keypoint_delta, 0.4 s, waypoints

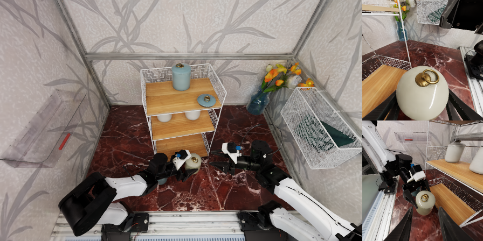R 140 641 321, -94 22 25, 26 0 97, 48. L 52 736 341, 88 27 39, 41 -4 -91, 74. Camera 880, 0 77 63, 100 -1 0

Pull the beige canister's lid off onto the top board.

R500502501500500504499501495 L502488502497488511510482489
